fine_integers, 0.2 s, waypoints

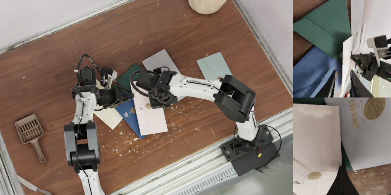R 282 -80 18, 2 -2 -100, -25 -97 1, 0. L 352 33 45, -20 -80 -57, -14 -55 82, 34. Camera -50 149 1398, 26 -13 -96, -43 -90 0
28224,-7981,1764,31020,-3972,303,0,35170,3254,4457,21649,-2697,-1437,3446

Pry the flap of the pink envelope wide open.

27972,-8037,1064,31030,-3952,10,0,35077,2871,4005,21650,-2789,-1404,3544
